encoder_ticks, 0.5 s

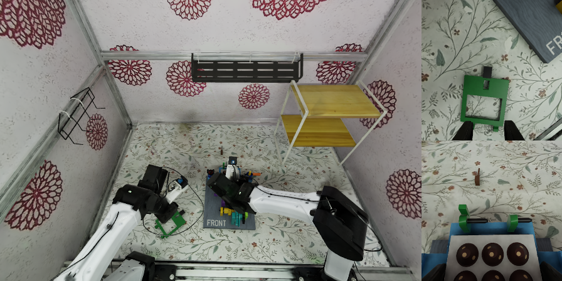R joints 57 109 70 -17 42 47, 337 8 111, 80 -2 -60, -4 -100 -1, 86. L joints -15 59 46 -60 9 27, 195 230 136, 25 -22 -94, -68 -74 -1, 27. Camera -74 76 833, 65 2 -76, 2 -100 -1
2699,3289,2843,1852,2530,2578,86,1883,2720,2573,1363,2147,2351,27

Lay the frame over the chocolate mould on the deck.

2723,3247,2871,1766,2546,2601,84,1811,2798,2501,1367,2063,2344,26
